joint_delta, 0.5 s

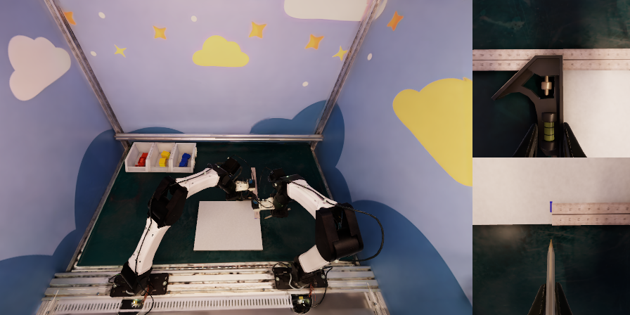R joints 13 87 56 -57 -5 -74, 242 -234 63, 0 9 -100, 100 -5 -1, 7. L joints -41 133 105 -40 23 46, 352 -91 31, -1 -51 -86, -100 3 0, 27. Camera -156 -26 891, 67 -5 -74, -4 -100 3

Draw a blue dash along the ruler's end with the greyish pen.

R477459508455491467493 L500500500500500498473
